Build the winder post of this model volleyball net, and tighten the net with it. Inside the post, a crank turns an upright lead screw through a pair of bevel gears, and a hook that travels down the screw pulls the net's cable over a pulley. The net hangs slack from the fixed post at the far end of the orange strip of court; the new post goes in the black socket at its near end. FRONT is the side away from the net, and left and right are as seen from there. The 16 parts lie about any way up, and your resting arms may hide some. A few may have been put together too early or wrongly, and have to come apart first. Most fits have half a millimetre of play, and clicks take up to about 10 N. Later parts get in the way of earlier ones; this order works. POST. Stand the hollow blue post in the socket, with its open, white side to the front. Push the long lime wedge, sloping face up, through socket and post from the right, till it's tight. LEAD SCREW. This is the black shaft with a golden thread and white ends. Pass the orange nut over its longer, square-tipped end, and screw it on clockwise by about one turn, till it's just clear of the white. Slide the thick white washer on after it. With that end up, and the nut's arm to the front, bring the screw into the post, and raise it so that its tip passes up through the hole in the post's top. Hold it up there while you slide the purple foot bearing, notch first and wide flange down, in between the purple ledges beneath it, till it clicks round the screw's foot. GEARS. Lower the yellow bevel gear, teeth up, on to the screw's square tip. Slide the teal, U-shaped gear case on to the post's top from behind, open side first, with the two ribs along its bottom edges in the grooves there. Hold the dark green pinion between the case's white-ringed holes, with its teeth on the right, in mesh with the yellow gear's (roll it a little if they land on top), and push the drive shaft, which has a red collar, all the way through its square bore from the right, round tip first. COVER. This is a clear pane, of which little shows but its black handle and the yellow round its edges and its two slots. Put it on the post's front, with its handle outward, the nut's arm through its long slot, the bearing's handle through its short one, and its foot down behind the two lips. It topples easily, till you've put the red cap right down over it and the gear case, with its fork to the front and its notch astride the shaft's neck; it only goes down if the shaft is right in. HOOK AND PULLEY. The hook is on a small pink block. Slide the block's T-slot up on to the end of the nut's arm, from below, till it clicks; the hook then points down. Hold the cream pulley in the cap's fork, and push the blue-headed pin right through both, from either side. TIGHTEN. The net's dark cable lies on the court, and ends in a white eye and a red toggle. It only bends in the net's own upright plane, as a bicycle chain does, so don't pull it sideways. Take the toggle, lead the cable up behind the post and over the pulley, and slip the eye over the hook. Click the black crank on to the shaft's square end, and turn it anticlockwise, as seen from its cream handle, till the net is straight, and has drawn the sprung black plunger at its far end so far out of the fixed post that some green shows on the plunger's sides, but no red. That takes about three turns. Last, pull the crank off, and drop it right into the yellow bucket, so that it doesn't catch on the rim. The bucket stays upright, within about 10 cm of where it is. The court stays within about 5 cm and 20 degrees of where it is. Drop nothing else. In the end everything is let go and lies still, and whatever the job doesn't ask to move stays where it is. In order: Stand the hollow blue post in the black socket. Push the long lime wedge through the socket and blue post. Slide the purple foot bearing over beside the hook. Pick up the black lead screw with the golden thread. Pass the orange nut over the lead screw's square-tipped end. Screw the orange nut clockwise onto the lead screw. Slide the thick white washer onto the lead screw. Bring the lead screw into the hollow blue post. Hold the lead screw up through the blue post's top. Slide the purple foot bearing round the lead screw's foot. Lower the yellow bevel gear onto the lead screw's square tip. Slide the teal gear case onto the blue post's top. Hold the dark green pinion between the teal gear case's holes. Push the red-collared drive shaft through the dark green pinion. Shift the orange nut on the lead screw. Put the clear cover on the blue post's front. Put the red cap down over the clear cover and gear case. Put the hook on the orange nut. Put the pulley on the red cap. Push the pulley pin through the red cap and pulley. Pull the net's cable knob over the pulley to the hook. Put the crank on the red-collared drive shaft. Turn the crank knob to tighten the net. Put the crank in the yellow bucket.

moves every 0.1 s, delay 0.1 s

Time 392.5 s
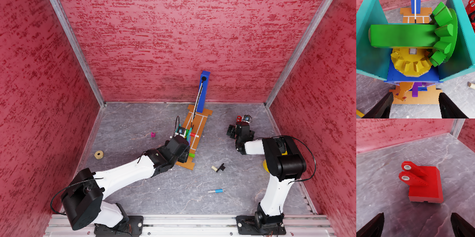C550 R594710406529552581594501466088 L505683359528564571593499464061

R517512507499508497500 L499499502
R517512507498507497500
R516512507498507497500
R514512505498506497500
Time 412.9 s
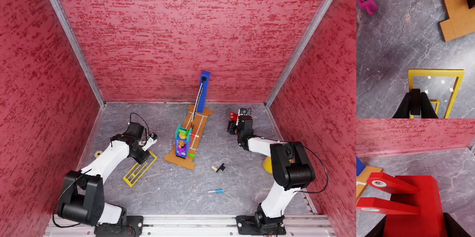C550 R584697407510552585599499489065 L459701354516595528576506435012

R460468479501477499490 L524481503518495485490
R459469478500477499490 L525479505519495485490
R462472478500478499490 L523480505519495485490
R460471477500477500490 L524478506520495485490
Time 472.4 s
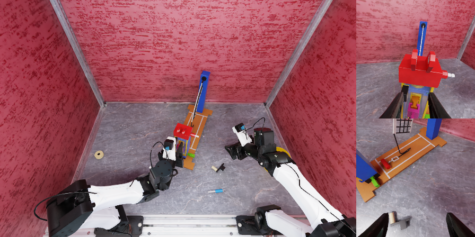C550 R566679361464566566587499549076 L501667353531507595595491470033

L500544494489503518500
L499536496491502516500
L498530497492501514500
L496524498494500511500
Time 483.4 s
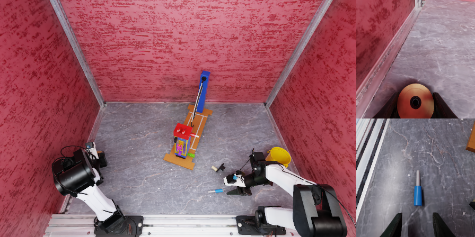C550 R559713319430572495490497599039 L391720368478551584596497527044

R488515500500502497500
R490515500500504497500
R493513502500504498500
R494512502500504499500
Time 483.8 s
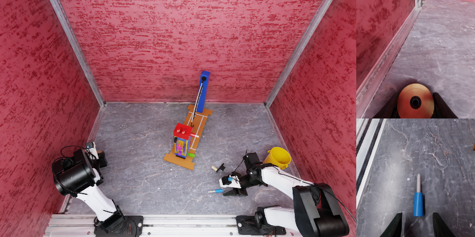C550 R555716318432574494489498599039 L391720368478551584596497527044

R495511501500503499500
R495511499
R495512498
R495512498
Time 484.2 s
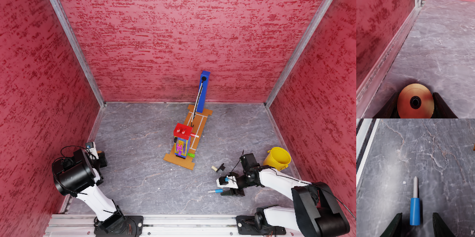C550 R553718319433574496490496599039 L391720368478551584596497526044

R497510498
R499507498
R500506498
R501506496
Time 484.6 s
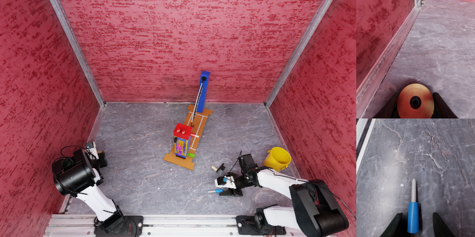C550 R552720320433574497491496600039 L391720368479551584596497526044

R501506495
R501506494
R501504495
R501502498
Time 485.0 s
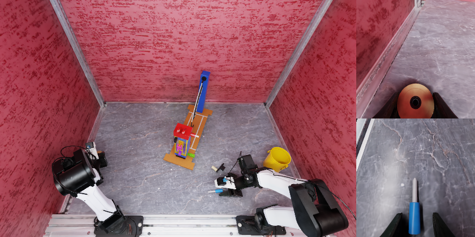C550 R552721319433574497492497600039 L391720368479551584596497526044

R501502498
R501502498
R501502498
R501501498
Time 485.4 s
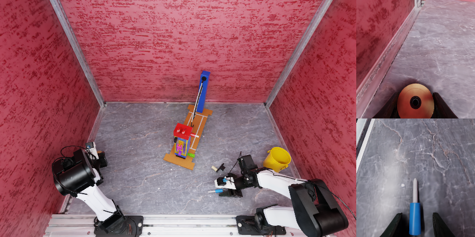C550 R552721319433574497492497600039 L391720368479551584596497526044

R501502498
R501502499
R501502499
R501502499
R501501499
R501501499499500499461
R501501499499500499461
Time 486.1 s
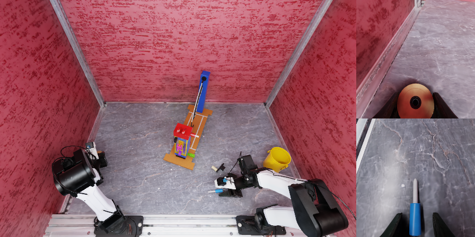C550 R551721319432574496492497600028 L391720368479551584596497526044

R501501501500500499483
R502501501501501499488
R502501501501501499488
R502501501501500499488
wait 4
R501492501 L500491500
R501483501 L500483500
R497464505500502501490 L511466497498500496490
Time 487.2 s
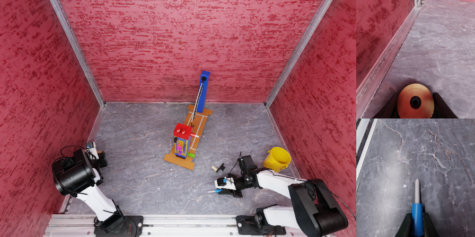C550 R552721318433574496492498600013 L392719367479551583596497526044

R492446511499504503490 L520450497497500493490
R483432522497508507490 L536447494494499487490
R478428524494511509490 L546456490489498481490
R475430523490513510490 L553472483484496475490
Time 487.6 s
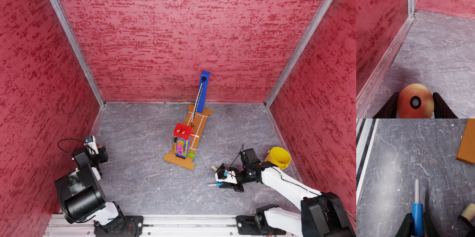C550 R550705325433574502498496600013 L401700368485551585597490523044

R474430523489514511490 L555482478480494473490
R472428525489515512490 L556482475479493472490
R471428526489515513490 L555478475480493473490
R471429526488515514490 L553473475481492474490
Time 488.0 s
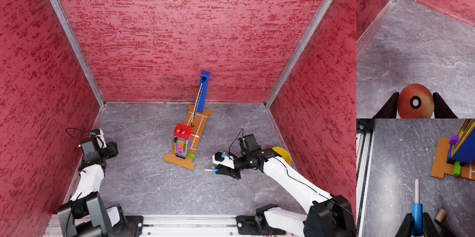C550 R544689333430572507511501599013 L419693365499564577593472524044

R471428526488514514490 L553471475482492475490
R471427527489514514490 L553469475482492475490
R470426527490514514490 L553467475483492475490
R465433525492512513490 L552465475484492476490
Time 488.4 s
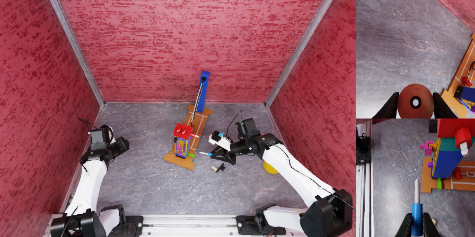C550 R537671343427567512526512596013 L438683361516574566583454531044

R460441525493510512490 L553464476484492476490
R465458519495507510490 L548466478486493478490
R472472515497505508490 L542469481487493480490
R479479511500503506490 L536474483488493482490
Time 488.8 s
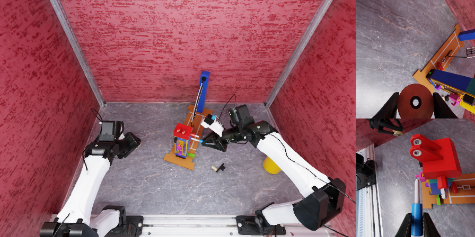C550 R527660350424564513534521592013 L455672356531576557570441540044

R484477509503501506490 L536475485488494482490
R487474508506500507490 L537472486489495482490
R491474507506500507490 L537470488490496483490
R492474505507499507490 L537469488491496483490
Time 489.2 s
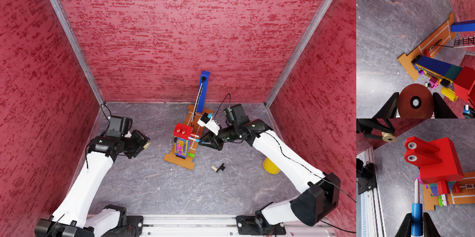C550 R524661351425565513537525589013 L467666352542576549559436549044

R492474504507499507490 L537470488491496483490
R492474504507498507490 L537470488490496483490
R493477503506498507490 L537469489490496483490
R494482501504498505490 L538468490491496482490
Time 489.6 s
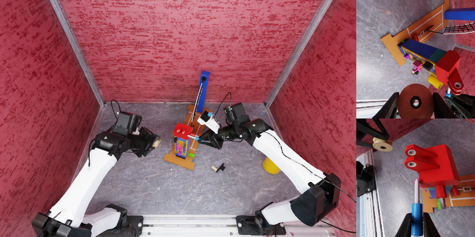C550 R523658353424563515537523590013 L480658349554573543547432556044

R497490498502498504490 L536468489491496483490
R499494497 L525475493494496487490
R500497497 L524477501496496488490
R501498498 L523480506497496489490
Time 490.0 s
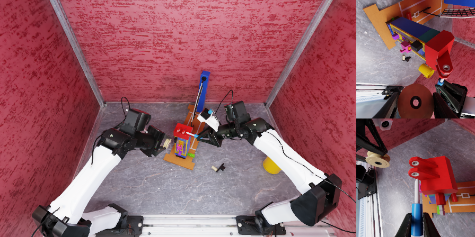C550 R522655353421560516535522591013 L490653346562569537537432563044

R501499498 L525480508498497489490
L523479508500498489490
L519478507501498490490
R501503500 L513479506502499492490
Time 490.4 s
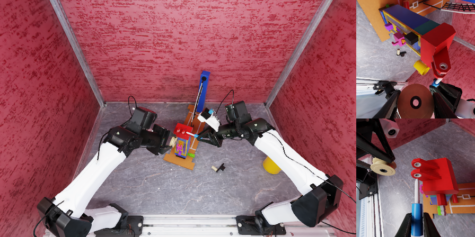C550 R522654353421559516534522591013 L497652347567566535530434569044

R501503500 L510482508503499494490
R501503500 L506486509504499496490
R501503500 L505488510504499497490
R501503500 L505489510505500497490
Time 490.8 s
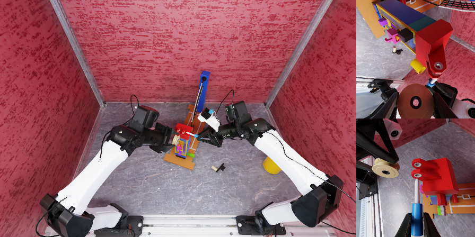C550 R522654353421559516534522591013 L499651349568565535527434570044

R501503500 L505489511505500497490
R501503500 L504489511505500497490
R500503500 L503489508504500498490
R500502500 L503488505504500498490
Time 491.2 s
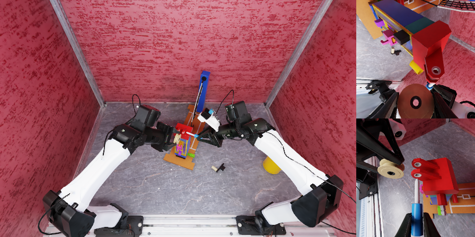C550 R522654353421559516534522591013 L500652351568564535527433570044

L502487504504500498490
L502486503504500497490
L502486503504500497490
L502486503504500498490
